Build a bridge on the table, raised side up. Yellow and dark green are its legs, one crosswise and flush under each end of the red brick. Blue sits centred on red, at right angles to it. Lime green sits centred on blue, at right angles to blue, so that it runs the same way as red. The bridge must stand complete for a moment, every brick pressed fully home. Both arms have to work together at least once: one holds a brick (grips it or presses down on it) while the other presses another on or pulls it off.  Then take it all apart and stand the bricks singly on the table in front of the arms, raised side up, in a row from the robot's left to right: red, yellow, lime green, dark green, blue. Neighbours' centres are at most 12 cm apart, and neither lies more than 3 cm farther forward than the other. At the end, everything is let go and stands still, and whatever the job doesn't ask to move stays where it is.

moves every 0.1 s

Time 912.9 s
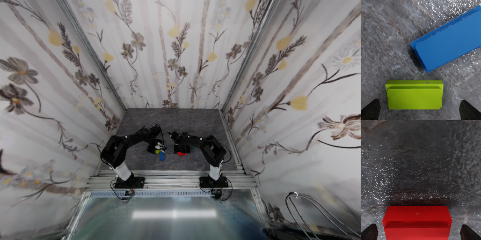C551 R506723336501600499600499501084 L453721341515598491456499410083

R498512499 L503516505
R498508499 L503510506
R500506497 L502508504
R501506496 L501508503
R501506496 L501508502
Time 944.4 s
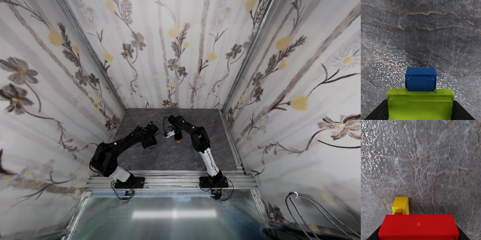C551 R496717371501600498481502598063 L440708347492599515590501545063

R503486503
R502486504
R502487504
R502487504503500500490
R501487504503500500490
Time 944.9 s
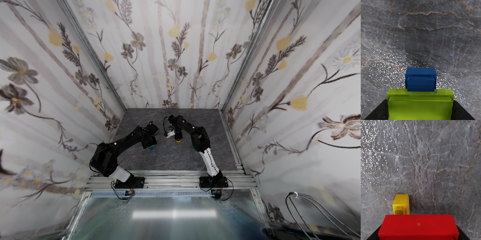C551 R497717371502600498481502598063 L440708347492599515590501545063

R500488503
R500490502
R500493501
R500494500
R500497500
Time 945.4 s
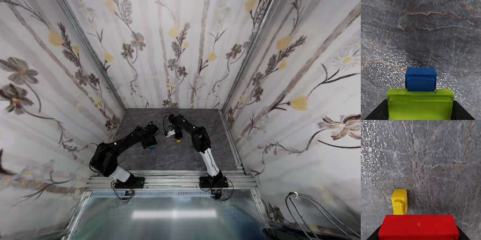C551 R497714372501600500481500598063 L440708347492599515590501545063

hold
hold
R500502499
R500502500
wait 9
R498507500500501501490
R497512500
R498516499
R498518497
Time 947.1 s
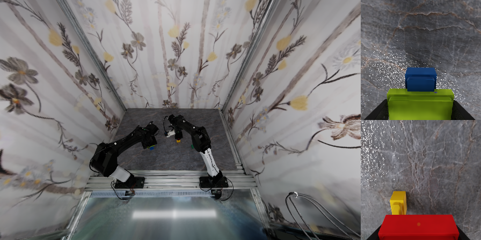C551 R497716371501600501481500598063 L440708347492599515590501545063

R498513497
R497508499
R495502501
R496501500
R496501499
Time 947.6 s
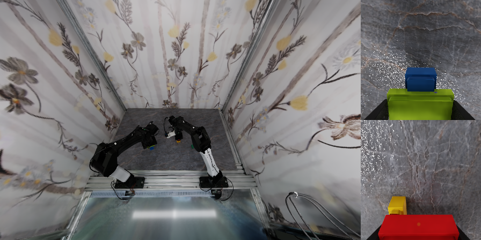C551 R498719371501600501481499598063 L440708347492599515590501545063

R497501499
R497501498
R498501498
R499501498
hold
